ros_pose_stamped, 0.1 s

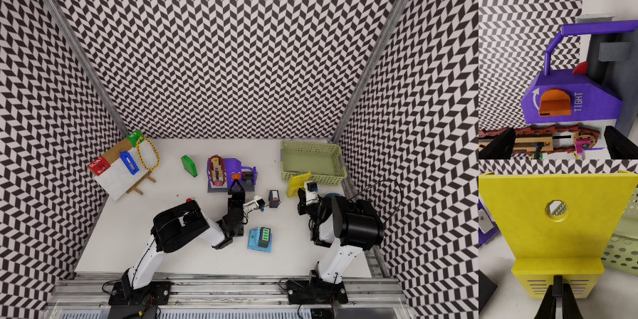R 364 -309 58, 92 24 -31, 26 -97 0, 8. L 366 -26 101, 100 1 -1, -1 4 -100, 86. Camera -111 -40 878, 63 0 -78, -1 -100 0
right_pose: {position: {x: 0.3638, y: -0.3090, z: 0.0579}, orientation: {x: -0.803, y: -0.105, z: -0.581, w: 0.076}}
right_gripper: {position: 0.0079}
left_pose: {position: {x: 0.3657, y: -0.0260, z: 0.1011}, orientation: {x: -0.495, y: 0.510, z: -0.483, w: 0.511}}
left_gripper: {position: 0.0859}

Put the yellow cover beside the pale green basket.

right_pose: {position: {x: 0.3624, y: -0.3088, z: 0.0557}, orientation: {x: -0.807, y: -0.105, z: -0.576, w: 0.077}}
right_gripper: {position: 0.0259}
left_pose: {position: {x: 0.3655, y: -0.0258, z: 0.1012}, orientation: {x: -0.495, y: 0.510, z: -0.483, w: 0.512}}
left_gripper: {position: 0.0864}
